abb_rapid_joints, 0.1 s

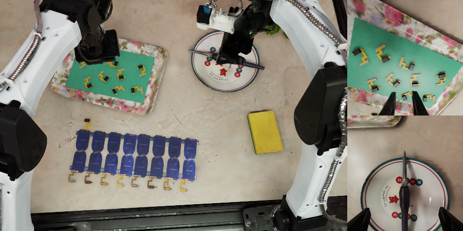R joints 5 126 109 -65 -18 -63, 452 -211 95, 10 32 -94, 93 -36 -2, 92. L joints -24 138 126 -71 0 -28, 454 104 77, 12 -4 -99, 7 -100 5, 25. Camera 92 -29 750, 27 -4 -96, -11 -99 2
T_ROB_R: MoveAbsJ [5.3,126.0,108.8,-65.0,-18.2,-62.7], vmax, fine, tool0;
T_ROB_R: g_MoveTo 92.0;
T_ROB_L: MoveAbsJ [-23.6,137.7,126.1,-71.5,-0.1,-28.0], vmax, fine, tool0;
T_ROB_L: g_MoveTo 25.5;

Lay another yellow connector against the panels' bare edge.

T_ROB_R: g_MoveTo 92.2;
T_ROB_L: MoveAbsJ [-24.2,146.2,136.0,-74.4,-0.4,-13.1], vmax, fine, tool0;
